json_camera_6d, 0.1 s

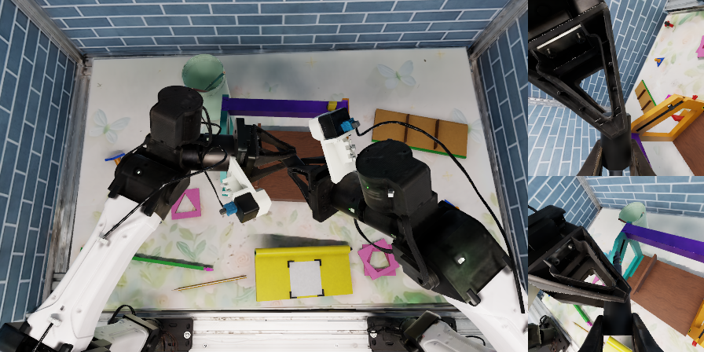R 59 -11 536, -62 -34 71, 78 -41 48, 23. L 35 -33 551, 97 3 23, -21 57 80, 23. Camera 868, -2 -26 -97
{"right": {"position": [0.059, -0.011, 0.536], "rotation": [-0.126, -0.846, -0.518, 0.778, -0.408, 0.477], "gripper": 0.023}, "left": {"position": [0.035, -0.033, 0.551], "rotation": [0.104, 0.824, -0.557, -0.208, 0.565, 0.798], "gripper": 0.023}}

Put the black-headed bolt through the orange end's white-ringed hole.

{"right": {"position": [0.059, -0.011, 0.536], "rotation": [-0.125, -0.845, -0.520, 0.777, -0.409, 0.478], "gripper": 0.000}, "left": {"position": [0.035, -0.033, 0.551], "rotation": [0.104, 0.824, -0.557, -0.208, 0.565, 0.798], "gripper": 0.000}}
